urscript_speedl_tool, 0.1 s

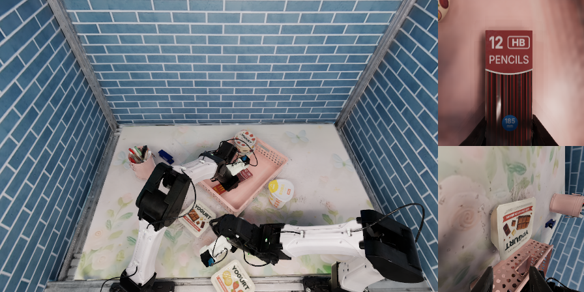R -2 769 292, -57 66 49, -50 -75 42, 37. L 65 851 513, 37 90 23, 55 -1 -83, 45. Camera 874, 1 77 64, 100 -1 0

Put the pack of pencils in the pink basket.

speedl(in_tool([0.000, 0.000, 0.000, 0.00, 0.00, 0.00]), a=5) # right
rq_move(153) # right
speedl(in_tool([-0.018, 0.002, 0.010, -0.02, -0.02, -0.01]), a=5) # left
rq_move(163) # left
